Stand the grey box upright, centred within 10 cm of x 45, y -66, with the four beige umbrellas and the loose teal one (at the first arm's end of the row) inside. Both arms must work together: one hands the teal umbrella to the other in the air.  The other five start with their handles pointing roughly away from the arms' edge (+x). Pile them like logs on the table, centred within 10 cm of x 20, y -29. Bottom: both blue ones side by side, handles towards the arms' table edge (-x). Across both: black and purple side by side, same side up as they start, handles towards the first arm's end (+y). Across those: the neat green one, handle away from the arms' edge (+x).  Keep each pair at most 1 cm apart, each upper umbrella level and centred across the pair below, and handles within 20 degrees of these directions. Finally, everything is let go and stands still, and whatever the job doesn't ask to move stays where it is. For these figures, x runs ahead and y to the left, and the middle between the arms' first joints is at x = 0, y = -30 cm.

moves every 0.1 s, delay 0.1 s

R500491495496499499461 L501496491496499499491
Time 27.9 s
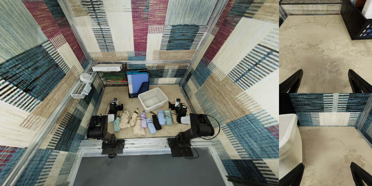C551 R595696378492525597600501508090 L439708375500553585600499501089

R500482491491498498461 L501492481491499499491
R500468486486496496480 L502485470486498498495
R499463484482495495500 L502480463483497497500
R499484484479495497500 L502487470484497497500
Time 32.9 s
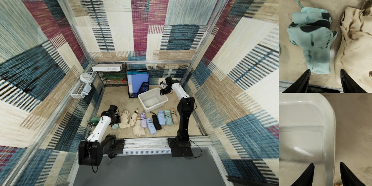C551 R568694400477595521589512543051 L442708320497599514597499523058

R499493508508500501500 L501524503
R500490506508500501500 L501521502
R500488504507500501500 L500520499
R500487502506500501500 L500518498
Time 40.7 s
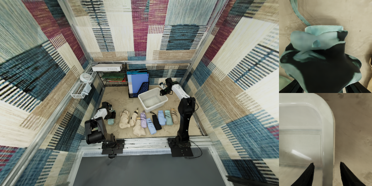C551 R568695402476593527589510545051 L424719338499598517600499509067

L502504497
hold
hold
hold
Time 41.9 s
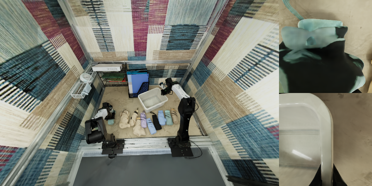C551 R567695402476593527589510544014 L425720337500599517600499509047

hold
R508500501 L500492500
R516500502500502500490 L500485500
R529500503500503499490 L500474501
R542500505501505499490 L499465503
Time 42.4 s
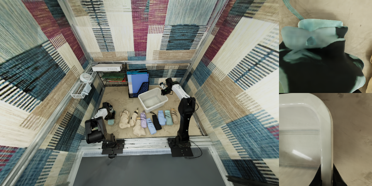C551 R569695402475593527589511544014 L425719336501599514600498508047

R539500504500505499490 L498465506504499501490
R541500504500505499490 L496459510506500502490
R541499504500505499490 L496456511505500501490
R535499503500505498490 L496459511505500501490
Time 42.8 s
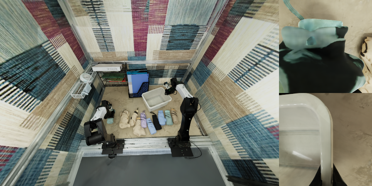C551 R580695403475593528591512539014 L425711336501599513600498508047

R539499504500506498490 L494457517505501501490
R541499504501506498490 L494457520505502501490
R540499504501506498490 L493459522505502501490
R545499504501507498490 L492463525504502500490
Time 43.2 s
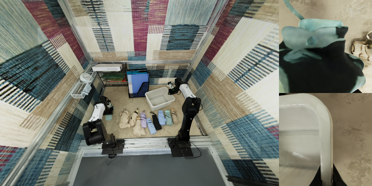C551 R590695404476593529593513534014 L424699342500599516600499507047

R548499505500508497490 L492467523503502500490
R541499504500507497490 L493473519503502500490
R543499503500507497490 L494477515504501500490
R545499501500508497490 L495480511503501500490
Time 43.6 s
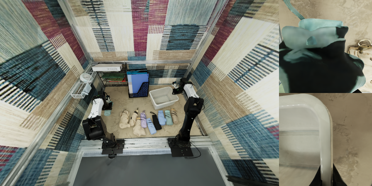C551 R603695405478592531595513528014 L422691349500599517600499505047

R540499501500507497490 L495483509503501500490
R544499500500509497490 L496486508504500500490
R545499499500509497490 L496489505504500500490
R541499499500509497490 L496490505504499500490
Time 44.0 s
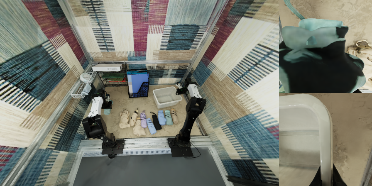C551 R614695405480592533597513521014 L422689350501599516600499503047

R539499498500509497490 L496490506505499500490
R535499498500509497490 L496490507505499500490
R531499498500508497490 L496491506505499501490
R528499498500508497490 L498493505504500501490
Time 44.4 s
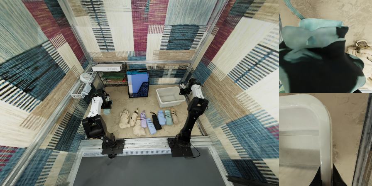C551 R624695404483592534598513514014 L421688351501599516600498504047

R525499499500507497490 L499495504503500501490
R521499500500506497490 L499495503
R520499500500506497490 L499496502
R519499499500506497490 L500497501
